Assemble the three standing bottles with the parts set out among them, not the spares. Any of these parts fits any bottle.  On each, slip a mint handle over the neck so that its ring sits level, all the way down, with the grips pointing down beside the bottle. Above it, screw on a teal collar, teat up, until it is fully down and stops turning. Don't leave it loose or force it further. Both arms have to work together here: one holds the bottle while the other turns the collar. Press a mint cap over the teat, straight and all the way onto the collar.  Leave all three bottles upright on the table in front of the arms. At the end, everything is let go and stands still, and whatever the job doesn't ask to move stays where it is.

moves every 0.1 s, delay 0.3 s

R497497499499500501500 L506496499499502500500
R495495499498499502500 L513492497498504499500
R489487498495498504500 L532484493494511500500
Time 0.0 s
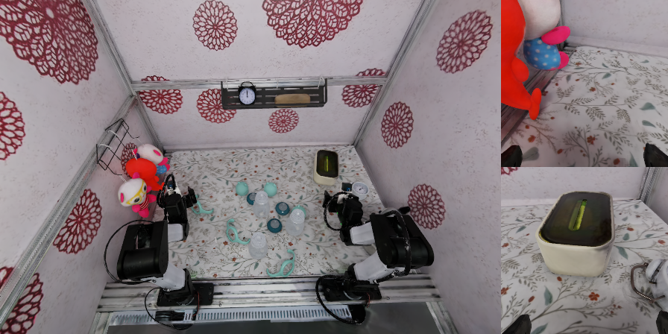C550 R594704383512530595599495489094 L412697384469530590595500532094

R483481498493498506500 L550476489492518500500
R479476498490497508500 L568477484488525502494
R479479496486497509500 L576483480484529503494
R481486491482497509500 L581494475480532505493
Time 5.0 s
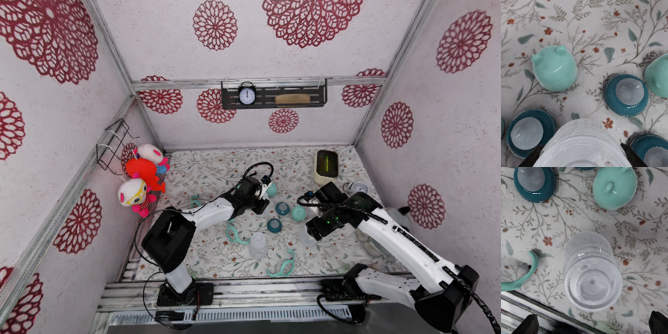C550 R558685332489596524584496554083 L510700373549572549571499430058

L420484511499483499490
L415506513501482501490
L433520508500487502490
L452517507502491502490
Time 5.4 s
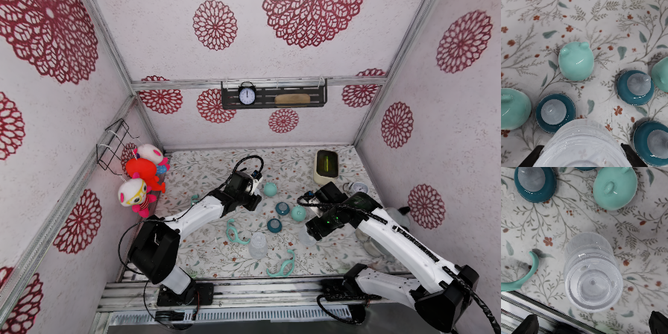C550 R558685332489596524584497554083 L489690375542572556581497442058

L478501506505497500490
L493491505506500498490
L498488503506501498490
L498489502504501498490
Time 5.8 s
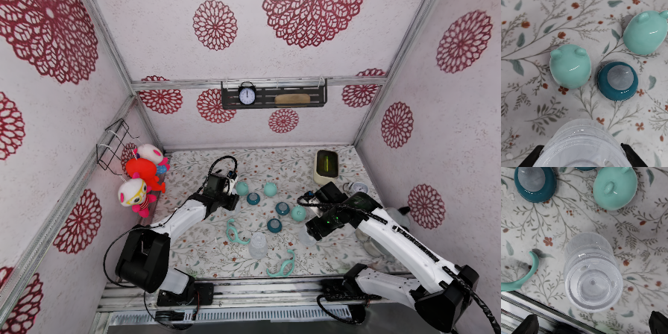C550 R558685332489596524584497554083 L474698377533575557588499452058

L498491501504501499490
L497492500503501499490
L498493500
L498496500
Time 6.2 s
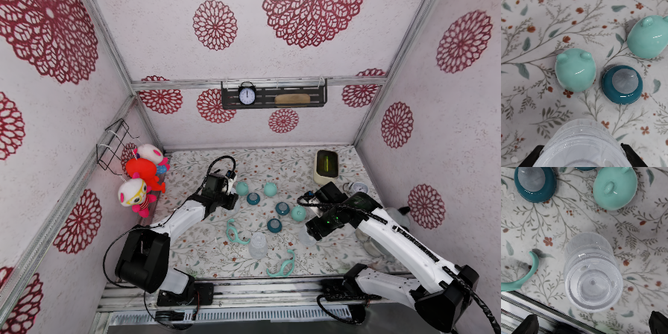C550 R558685332489596524584497554083 L474697378533573559587499451058

hold
L500502499
L500502499
hold
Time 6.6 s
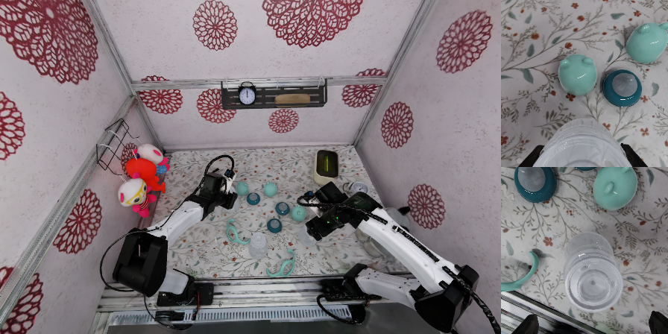C550 R558685332489596524584497554083 L474694378534571561587500451058

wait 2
R497506506501500501500 L501502502501499499490
R494511512503500502500 L501504504502500499490
R492524515503500502500 L501511504
R491534517503500502500 L500517504
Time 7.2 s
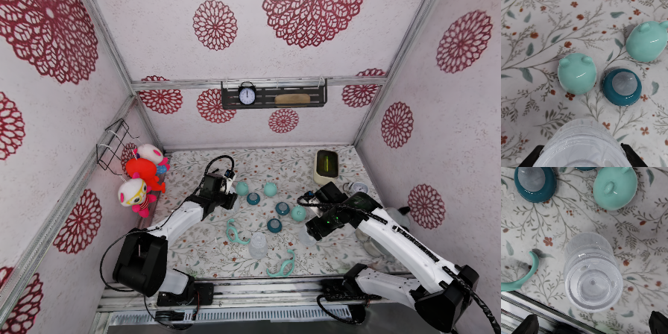C550 R558685332489596524584497554083 L474695378534571561587500451058

R491536515 L500519503499499500490
R492532513502500501500 L499519501
R493520511502499501500 L500513501
R495513508501499501500 L500508501499499501490
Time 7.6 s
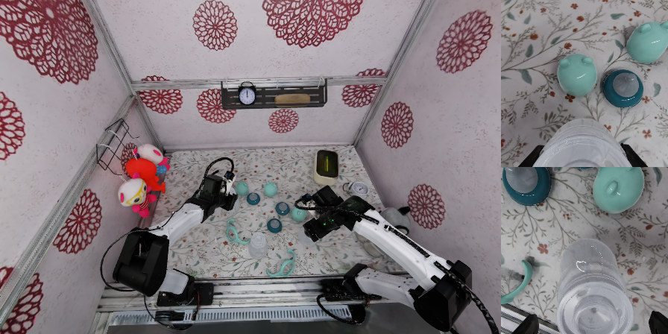C550 R557697334489597523585497553083 L474699378535570562587500451058

R496506505 L499508500498499501524
R498504502 L499508500497499501524
R498502501500499500460 L497502496497499501518
R498501501499499500460 L494496491
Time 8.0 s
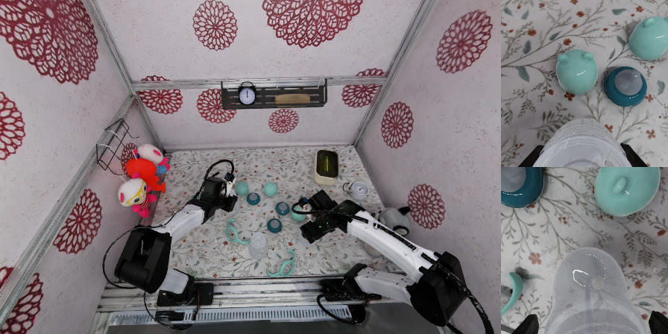C550 R556702336489597524585497553083 L474699378535570562587500451063

R498500501500499500477 L489482481497499501500
R498500501500499500483 L484467473
R499496501500499500483 L480460469491491496500
R499491500500499500483 L478463469482483492500
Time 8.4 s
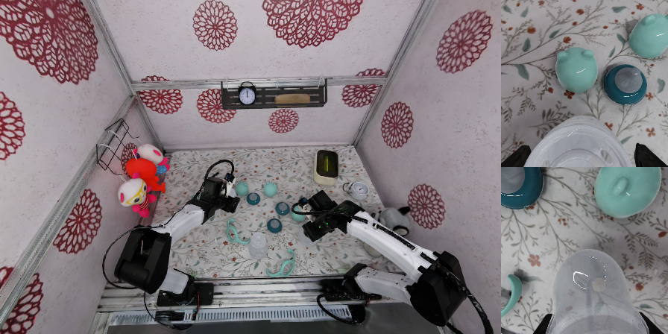C550 R556702336489596524585497553058 L473699376535571561587500451080

R505482497 L475473475471470486492
R512473494 L471482477463459483492
R518477492 L467495480460450482487
R523485488 L465504484458444483491
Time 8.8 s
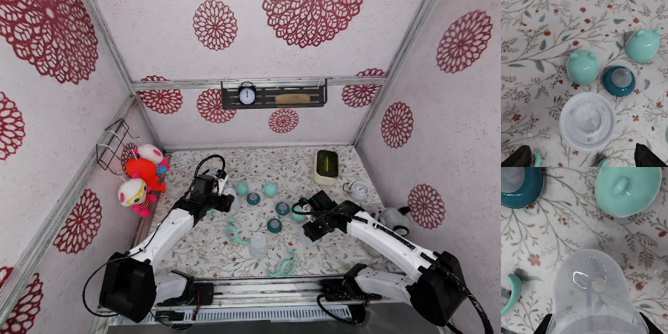C550 R557701336489597523585497553058 L466682370531573561594487468075

R516493489 L460518484458438489487
R509498491498498499490 L456523483459434495491
R502501493497497499490 L460528486461433500486
R500501494 L464530490464432504490
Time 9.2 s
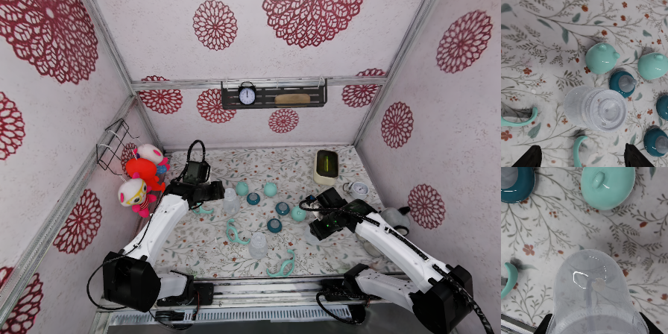C550 R563695335489596526586496551058 L458680370521585548593468517061

R500501496 L471534494466432508488
R500501496 L475537495467432511493
R500501497 L482539494469434515500
L487540491470435519500
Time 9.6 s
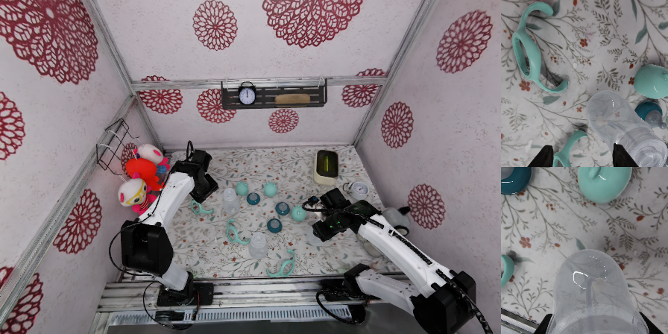C550 R563696333489596524585496553058 L449690372499598519556485581042

L493533489476447518500
L498525488482459516500
L497509484488474513500
L496498483491485510500
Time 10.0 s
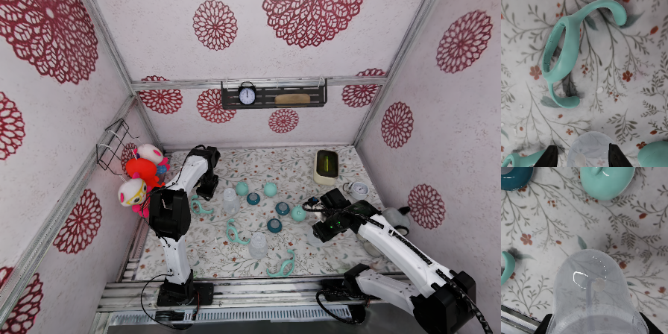C550 R563696333489597523584497554058 L448704377488599493507508599041

L495495481492493508500
L495496481491497507500
L495496482491498507500
L495496482491499506500
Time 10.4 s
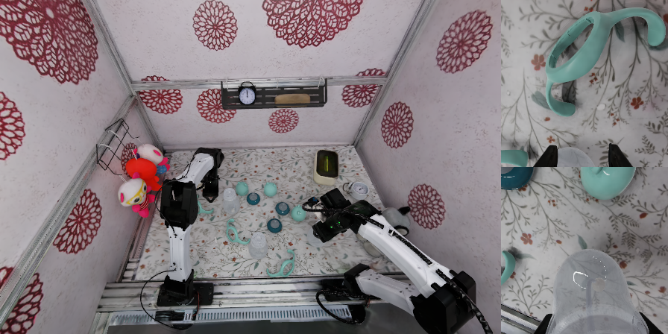C550 R563696333489597523584497554058 L448707377485598487486511598041

L495497483491500505500
L495500485492500504500
L496500488494500503500
L498500492496500502500
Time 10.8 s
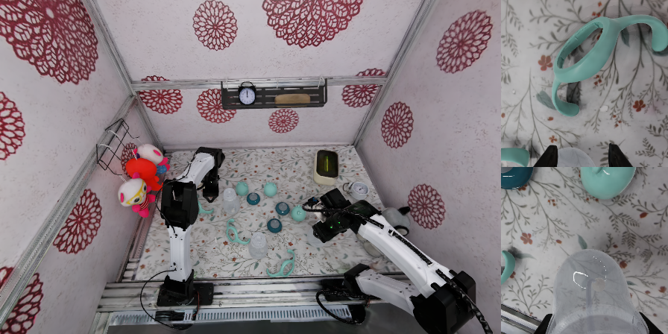C550 R563696333489597523584497554058 L448706375483597484484513598041

L500499496
hold
hold
hold
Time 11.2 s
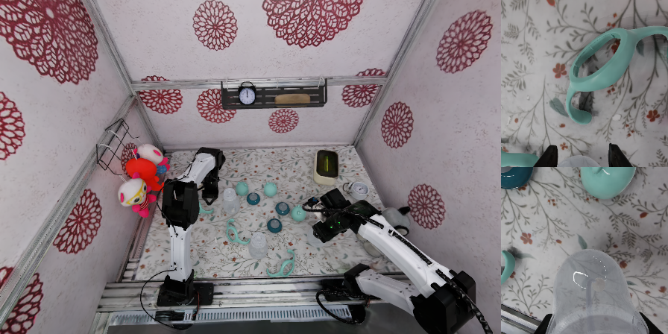C550 R563696333489597523584497554058 L447705372480596479483518597041

hold
R499502503502501501490 L499507497497500500500
R498505505 L497513493493500500500
R497511505 L494525489490500500500
R497515505 L492534487489500500500
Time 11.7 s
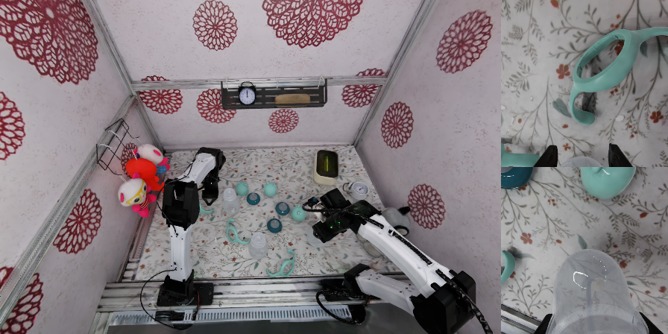C550 R563696333489597523584497554058 L447706372480595478483518597041

R498514503 L492536485492500500500
R499510502501500500490 L492535487496500499500
R498503503 L493525491
R499502502 L494517495500500498500
